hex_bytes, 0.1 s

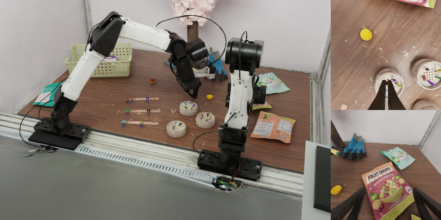R 318 739 1238, 32 32 89, 95 -7 -32, 92. L 108 763 1237, 31 94 11, 36 -1 -93, 5. Camera 828, 0 56 83, 100 0 0

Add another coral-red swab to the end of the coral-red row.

80080080080080080000082C8027BD800800800F8F
